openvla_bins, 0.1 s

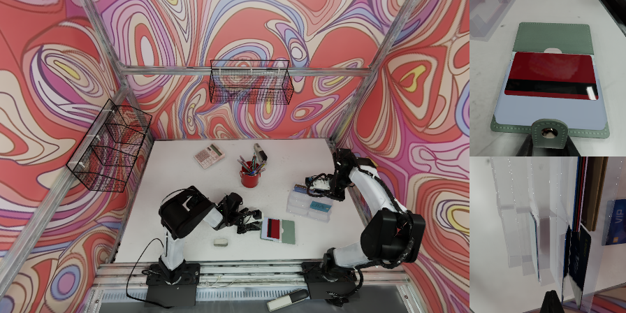R 403 167 832, 2 57 82, 28 -79 54, 0. L 105 316 873, 85 40 34, -9 76 -65, 21. Camera 888, 1 -63 -77

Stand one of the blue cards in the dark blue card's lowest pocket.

129 126 129 128 128 128 0 128 128 128 128 128 128 39
